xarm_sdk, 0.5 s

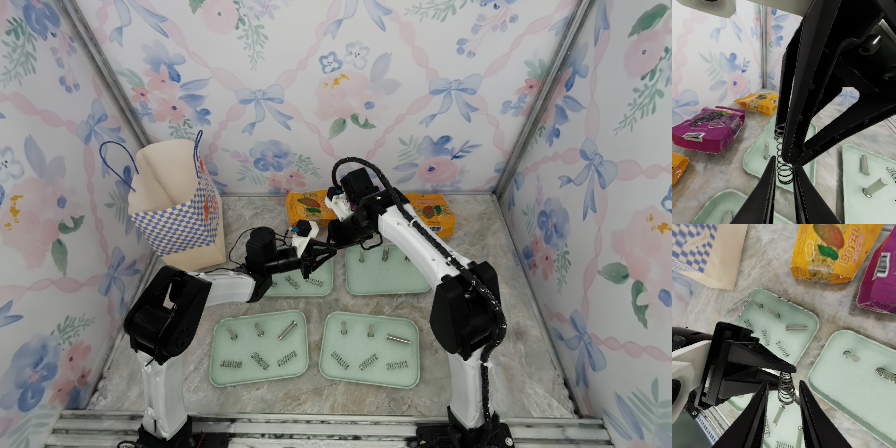R 422 -45 188, 27 47 -84, 47 -83 -32, 32. L 420 -33 152, 30 -95 -12, -94 -31 10, 16. Camera -103 -56 878, 64 1 -76, -3 -100 -3
right.set_servo_cartesian([421.8, -45.2, 188.1, -159.2, -26.5, 19.8])
right.set_gripper_position(293)
left.set_servo_cartesian([420.3, -32.7, 151.8, 139.7, -80.8, -31.9])
left.set_gripper_position(150)

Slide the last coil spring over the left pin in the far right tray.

right.set_servo_cartesian([425.8, -45.0, 184.2, -159.6, -26.5, 20.3])
right.set_gripper_position(299)
left.set_servo_cartesian([419.8, -32.9, 154.3, 141.9, -81.6, -34.5])
left.set_gripper_position(0)
